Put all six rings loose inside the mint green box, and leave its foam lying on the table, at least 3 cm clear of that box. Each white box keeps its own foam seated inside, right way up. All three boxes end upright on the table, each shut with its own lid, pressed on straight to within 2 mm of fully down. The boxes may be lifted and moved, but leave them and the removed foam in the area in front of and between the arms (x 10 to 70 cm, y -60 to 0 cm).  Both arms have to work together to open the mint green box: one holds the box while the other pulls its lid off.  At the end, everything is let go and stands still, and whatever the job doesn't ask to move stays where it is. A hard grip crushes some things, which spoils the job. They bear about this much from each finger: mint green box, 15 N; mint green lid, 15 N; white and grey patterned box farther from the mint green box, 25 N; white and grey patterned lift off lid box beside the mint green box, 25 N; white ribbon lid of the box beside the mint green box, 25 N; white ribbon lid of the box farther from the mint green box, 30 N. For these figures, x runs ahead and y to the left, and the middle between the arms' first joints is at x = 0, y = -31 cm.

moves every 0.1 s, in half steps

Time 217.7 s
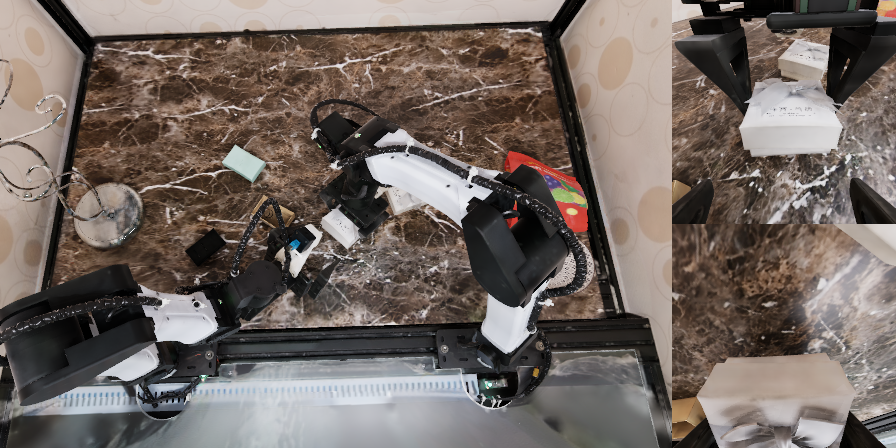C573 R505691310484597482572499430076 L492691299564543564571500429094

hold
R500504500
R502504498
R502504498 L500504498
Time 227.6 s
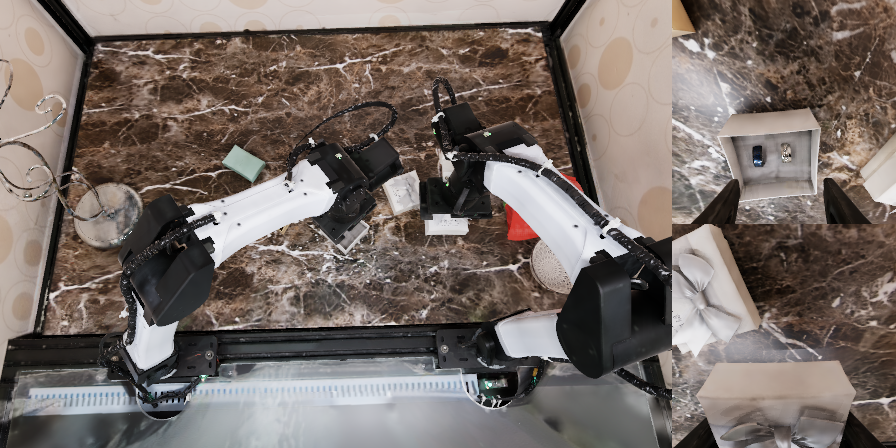C573 R551683311500600499600500501076 L504690309505600505571493570056

L472508473485498514494
L470508476486498513494
L473506479488498513494
L478504482490498510494
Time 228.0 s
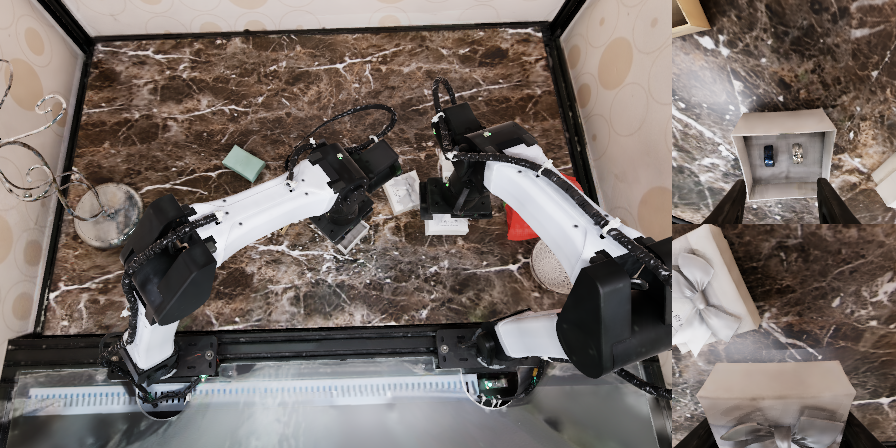C573 R551683311500600499600500501076 L502691307502600501571498571048

L483502487493500508494
L489502494495500505494
L495500497498500502494
L498500500500500500494
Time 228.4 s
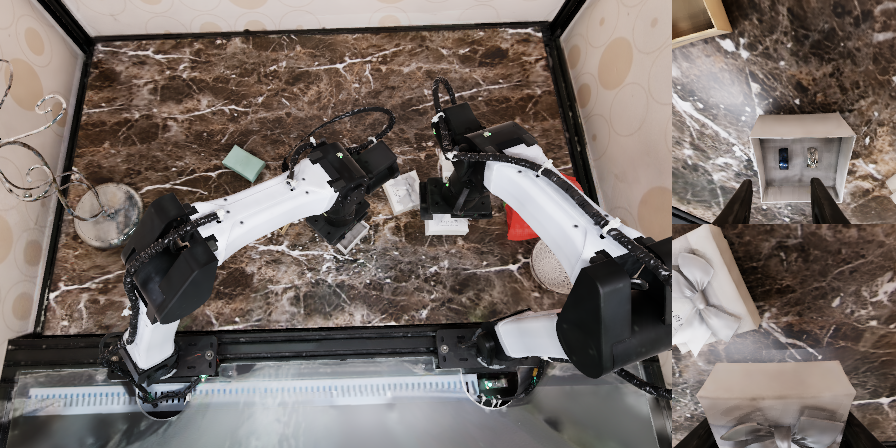C573 R551683311500600499600500501076 L501691306499600498570502571039

L500500502502500500494
L502500502502500500494
L502500502502500500494
L502500502502500500494
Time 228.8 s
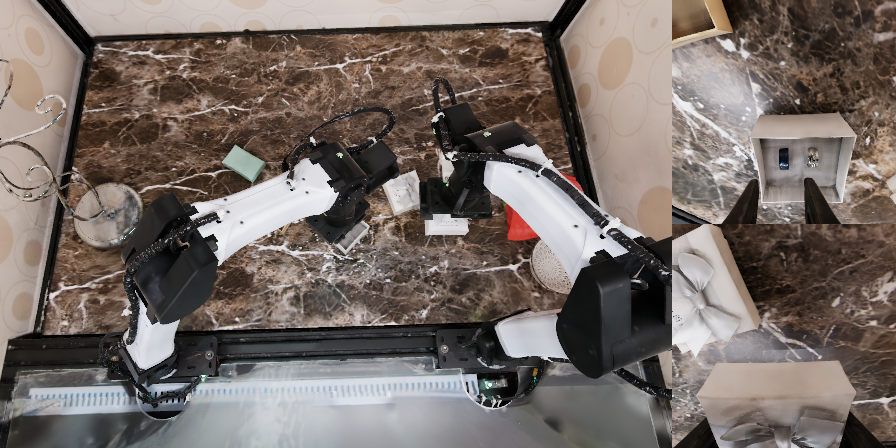C573 R551683311500600499600500501076 L500691306499600498570502571030

L502500502502500500494
L502500502502500500494
L502500502502500500495
hold
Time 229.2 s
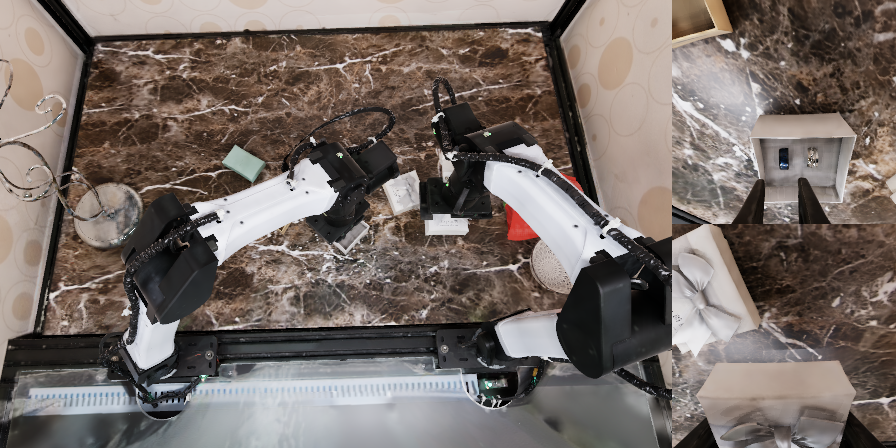C573 R551683311500600499600500501076 L501691306499600498570502571023

hold
hold
hold
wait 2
L494510491500498500500
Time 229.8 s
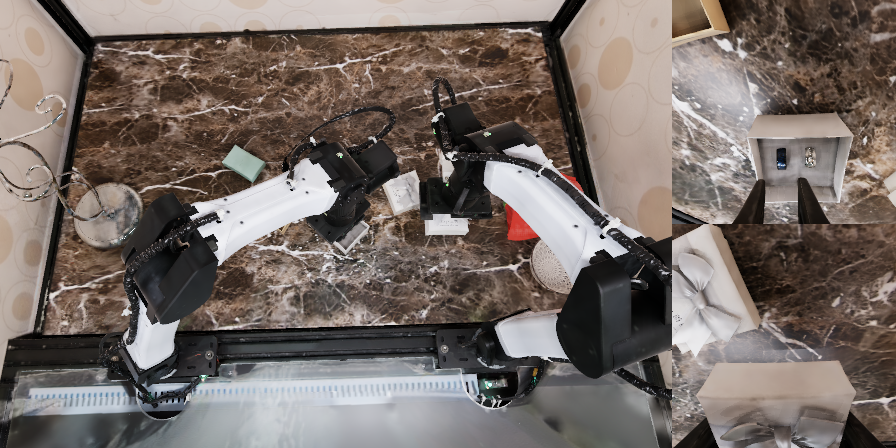C573 R551683311500600499600500501076 L501691306500600499570501571023

L490522482500494500500
L487530478498494500500
L494522481502494498500
L499524486
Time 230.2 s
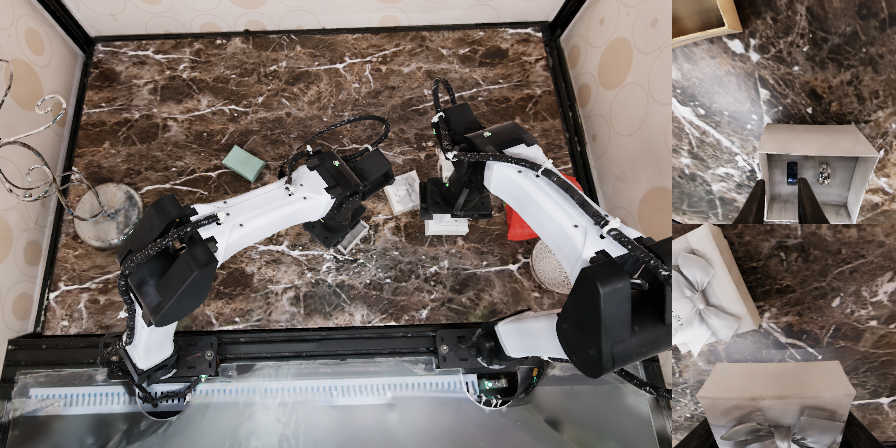C573 R551683311500600499600500501076 L499695305499600500568501574023

L499530486
L499530486
L499530486
L499530486
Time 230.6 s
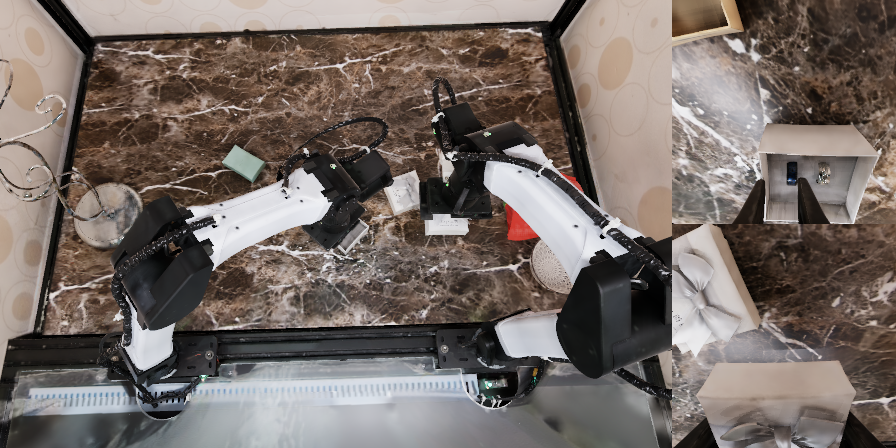C573 R551683311500600499600500501076 L499695305501600501567499574023

L499530486495500503500
L499530486495500503500
L499530486495502503500
L499530486495502503495
L499530486495502503495
L499530486495502503494
L499530488495502503494
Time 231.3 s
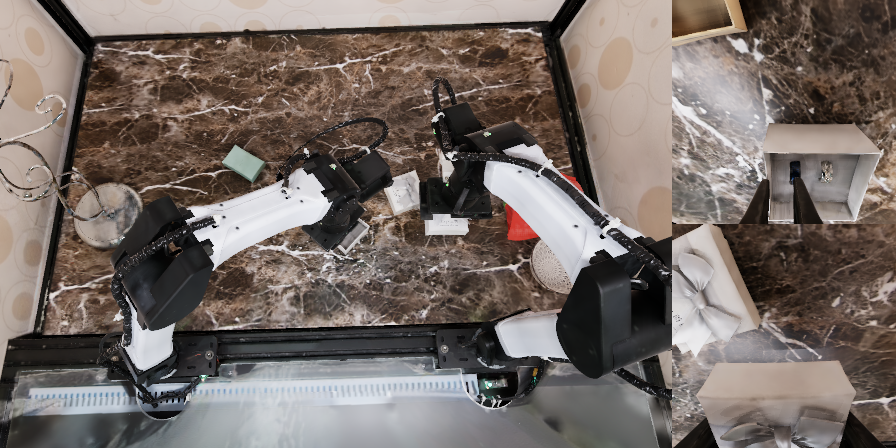C573 R551683311500600499600500501076 L499695304500600500567500574015

L501530487494502501494
L501530487496502501495
L502530489496502501495
L504530491496502501495
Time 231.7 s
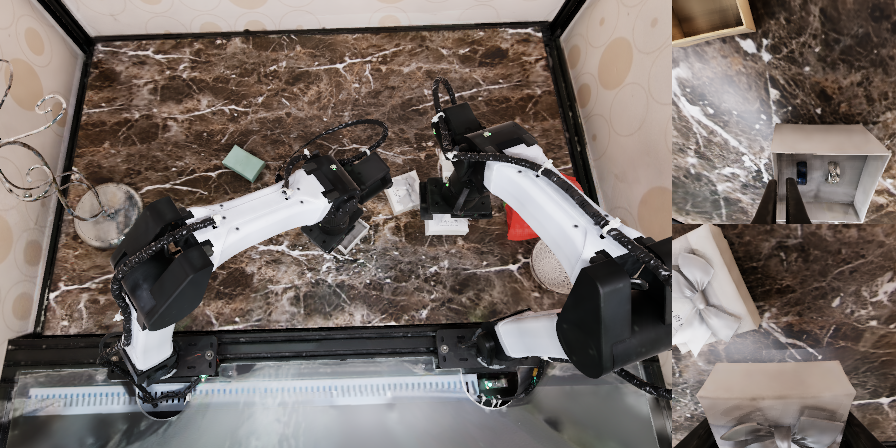C573 R551683311500600499600500501076 L498695303499600499567501574005

L505530493498500500495
L507530496
L510530498
L510530498
L510530498
L510518498
L510506498
L510490498
L510476498
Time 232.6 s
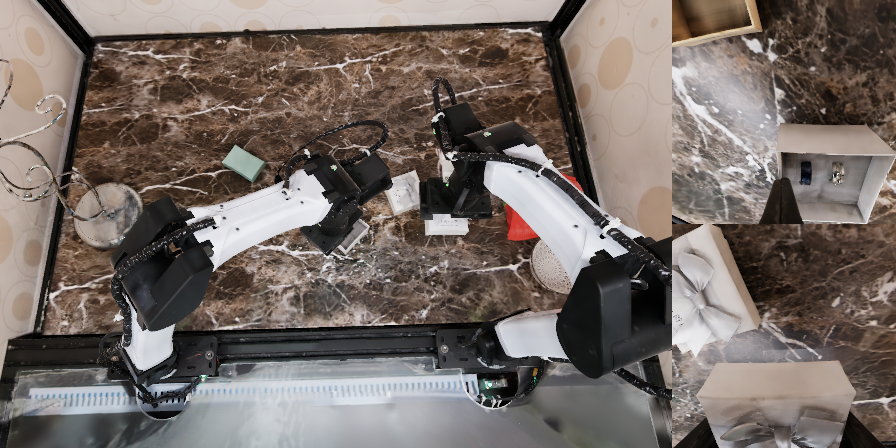C573 R551683311500600499600500501076 L497694303498600499567502575000

L510466500
L505460497
L501470494
L498478490
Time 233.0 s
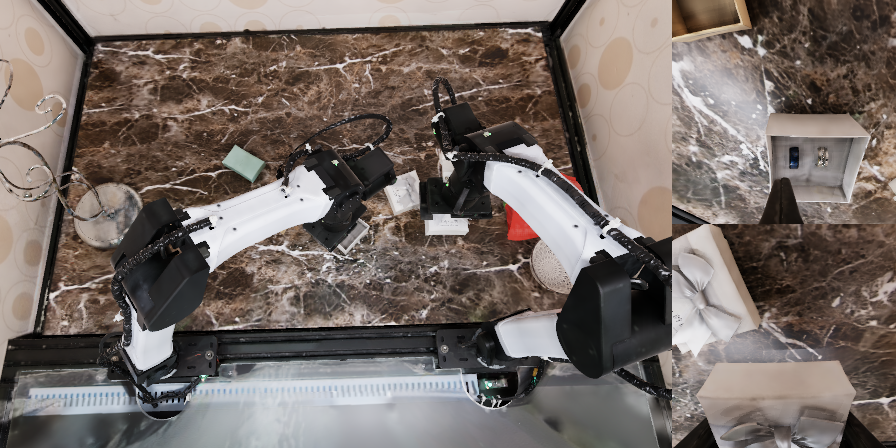C573 R551683311500600499600500501076 L499691304499600500567500575000

L496484491
L498484492
L498484492
L501484494
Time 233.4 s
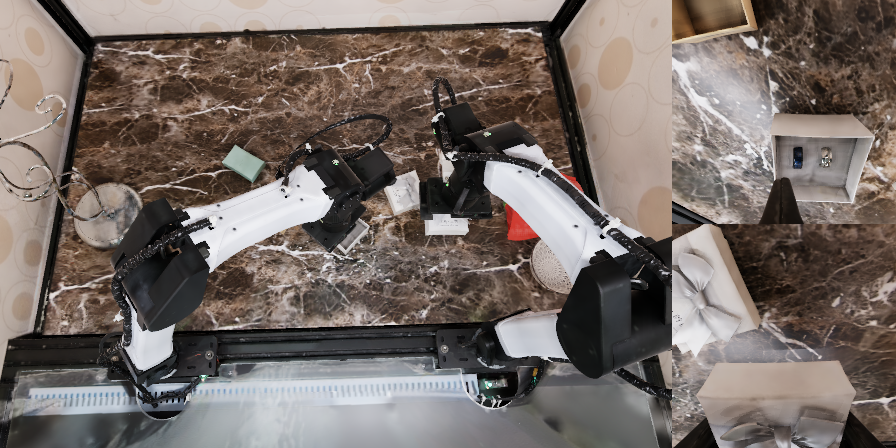C573 R551683311500600499600500501076 L498691304498600499567502575000

L501486496
L503486497
L502490498
L502490498
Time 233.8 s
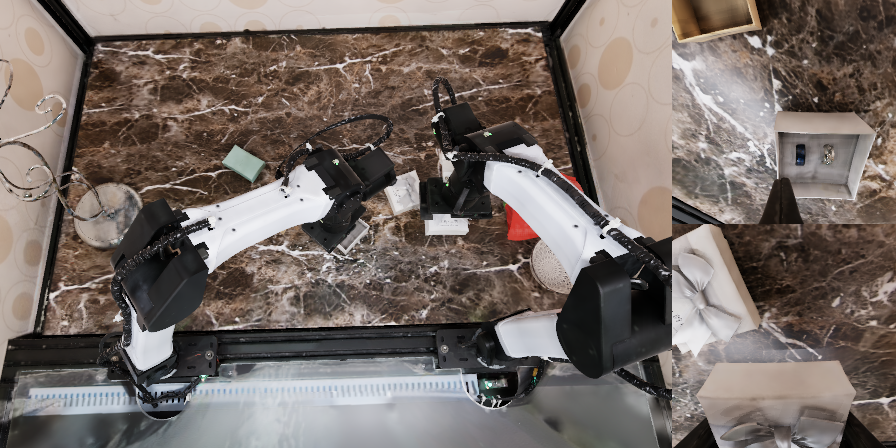C573 R551683311500600499600500501076 L498690303498600499567502574000

L504492499
L502496500
hold
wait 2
L502502500498502498521
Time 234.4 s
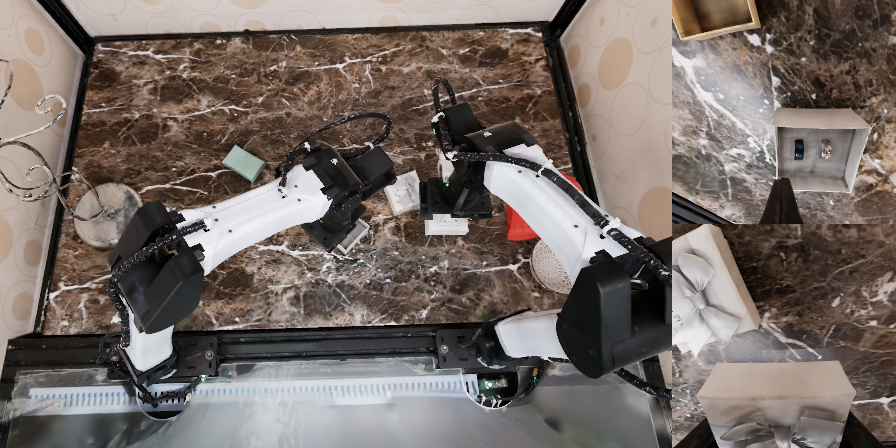C573 R551683311500600499600500501076 L499689303499600499567501574004

L500502500498502498521
L500502500500500500515
hold
hold
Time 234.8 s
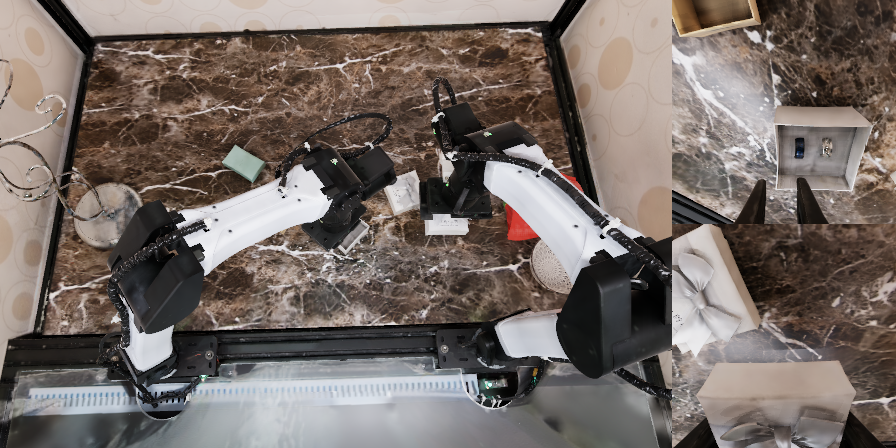C573 R551683311500600499600500501076 L499689303499600499567501574021

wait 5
L502512510500502500500
L506522517
L511534524500506500500
L515546530500506500500
L510552527
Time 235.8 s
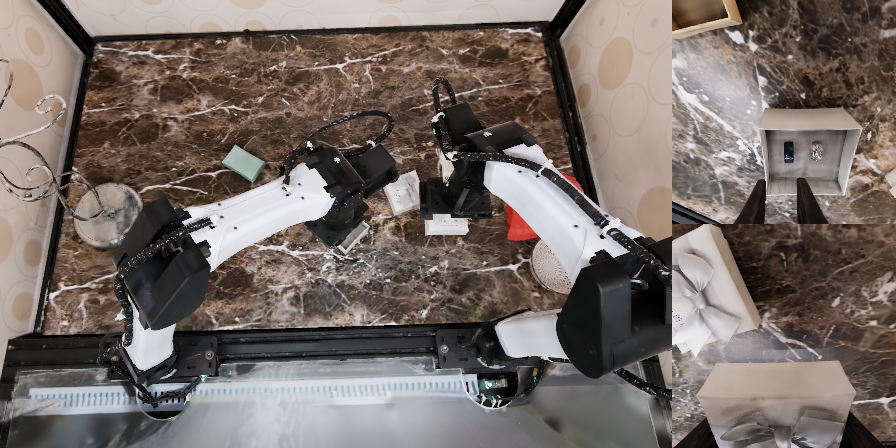C573 R551683311500600499600500501076 L501691305501600499568500573021

L504552520
L503544512
L499544506
L495544503497502505500
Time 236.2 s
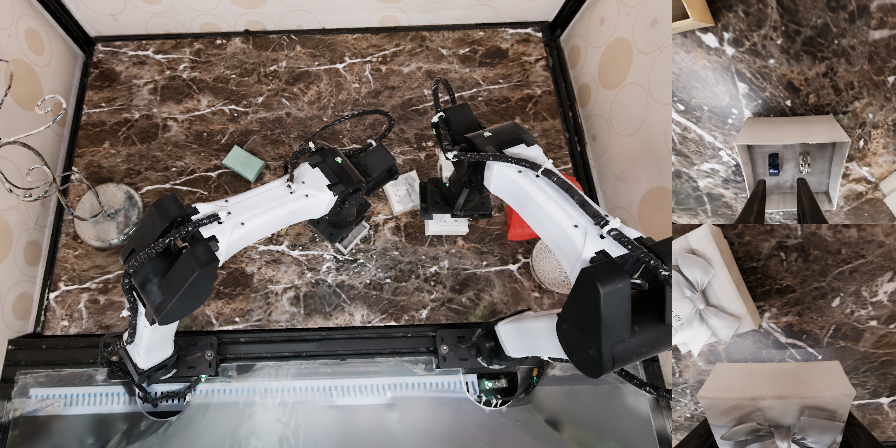C573 R551683311500600499600500501076 L502694307503600501569498572021

L492542500495502507500
L490536500495502507500
L489532498495500507500
L489530498495500507500
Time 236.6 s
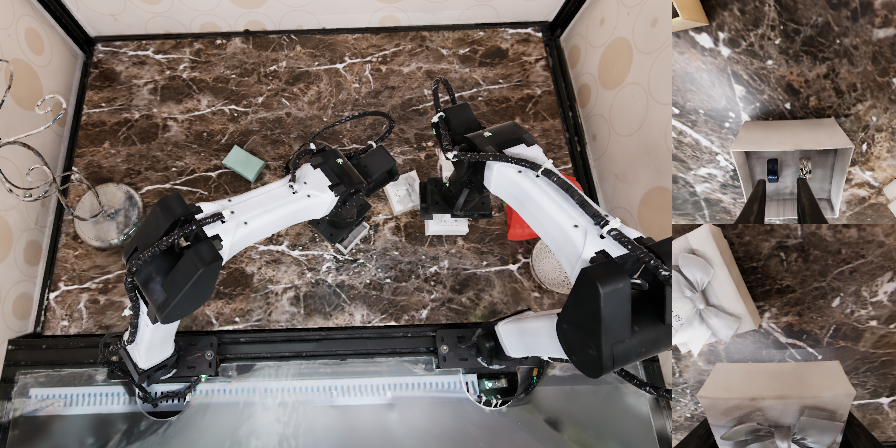C573 R551683311500600499600500501076 L502695307502600501569498572021

L489530498495500507500
L490526500495500505495
L492516500497500505495
L496506501498500502494
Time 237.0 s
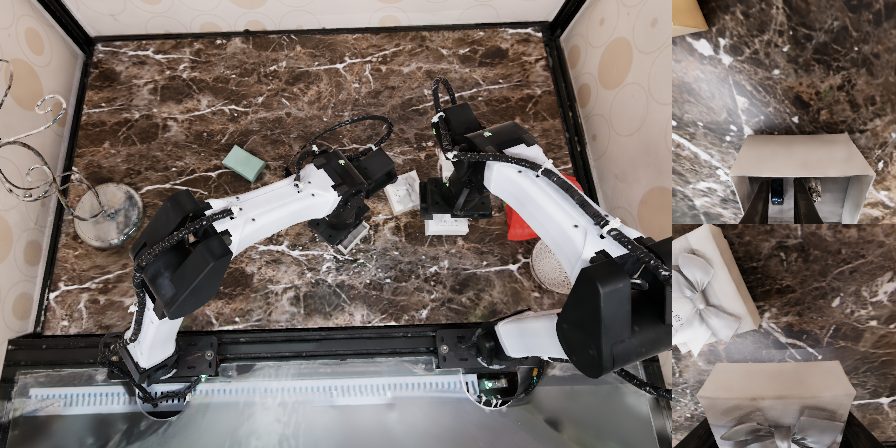C573 R551683311500600499600500501076 L501699307499600498569501572017

L500500500500500500494
L500498500500500500494
L500500500500500500495
L500500500500500500495
